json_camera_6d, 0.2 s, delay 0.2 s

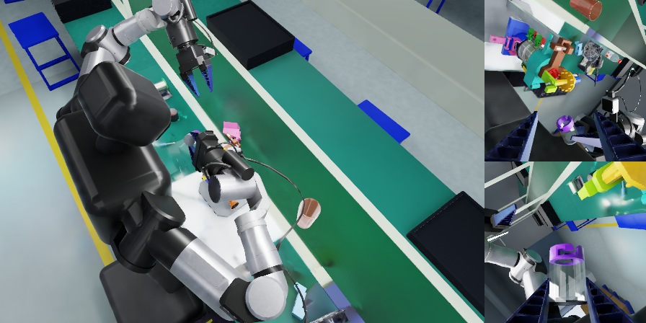R -156 -68 972, -44 -47 76, -23 88 41, 37. L -126 -233 1053, 38 89 24, 74 -14 -66, 62. Camera 1228, 0 -53 -84
{"right": {"position": [-0.156, -0.068, 0.972], "rotation": [0.866, -0.005, 0.499, -0.231, 0.883, 0.409], "gripper": 0.037}, "left": {"position": [-0.126, -0.233, 1.053], "rotation": [0.549, -0.432, 0.715, 0.743, -0.140, -0.655], "gripper": 0.062}}

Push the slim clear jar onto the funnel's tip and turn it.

{"right": {"position": [-0.123, -0.047, 0.978], "rotation": [0.930, -0.173, 0.326, -0.020, 0.858, 0.513], "gripper": 0.022}, "left": {"position": [-0.116, -0.205, 1.033], "rotation": [0.515, -0.347, 0.784, 0.771, -0.211, -0.601], "gripper": 0.061}}
